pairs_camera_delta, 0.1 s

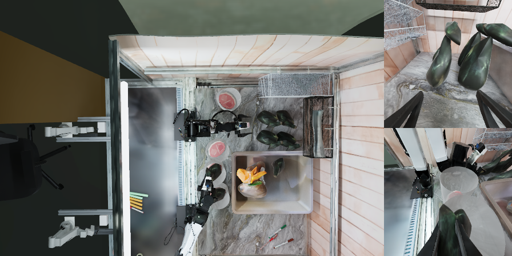R 92 283 1813, 14 -86 49, 99 16 0, 23. L 355 -17 1910, 98 -6 18, 7 100 -1, 95. Camera 2020, -1 3 -100

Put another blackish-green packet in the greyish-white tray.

R: position x=-2 y=+1 z=-35 rotation rx=-0.3 ry=+0.0 rz=+0.0 grip=-23 | L: position x=+0 y=+0 z=+0 grip=+1
